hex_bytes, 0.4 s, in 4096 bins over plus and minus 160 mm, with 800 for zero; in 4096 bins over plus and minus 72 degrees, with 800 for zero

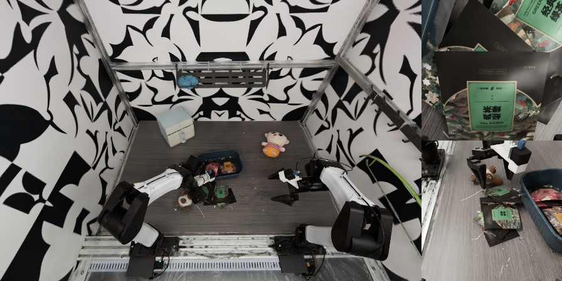R 257 698 310, -91 40 6, 7 0 100, 86. L -57 833 352, 29 95 10, 48 -6 -88, 86. Camera 883, 0 78 63, 100 0 0

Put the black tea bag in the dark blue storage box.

80080080080080080000280580B7FE80380780A000
